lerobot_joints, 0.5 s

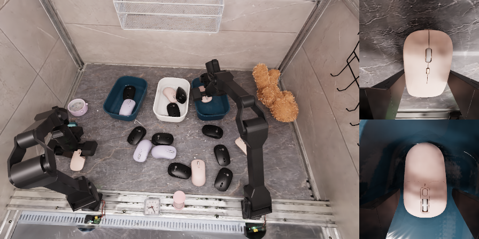R joints 16 134 111 -42 -1 -2, 528 -147 32, 39 13 -91, 32 -95 0, 72. L joints 27 88 48 -60 -4 26, 171 405 23, -18 -1 -98, 0 -100 1, 51. Camera -111 -24 821, 52 1 -85, 4 -100 2
{"right_j1.pos": 16.5, "right_j2.pos": 134.2, "right_j3.pos": 110.6, "right_j4.pos": -42.0, "right_j5.pos": -0.9, "right_j6.pos": -1.9, "right_grip.pos": 84, "left_j1.pos": 26.6, "left_j2.pos": 88.0, "left_j3.pos": 48.3, "left_j4.pos": -59.6, "left_j5.pos": -4.3, "left_j6.pos": 26.1, "left_grip.pos": 59}

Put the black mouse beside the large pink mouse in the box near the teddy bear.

{"right_j1.pos": 16.6, "right_j2.pos": 133.2, "right_j3.pos": 113.8, "right_j4.pos": -46.3, "right_j5.pos": -0.7, "right_j6.pos": -1.9, "right_grip.pos": 79, "left_j1.pos": 26.7, "left_j2.pos": 87.5, "left_j3.pos": 48.8, "left_j4.pos": -60.5, "left_j5.pos": -4.3, "left_j6.pos": 26.2, "left_grip.pos": 80}
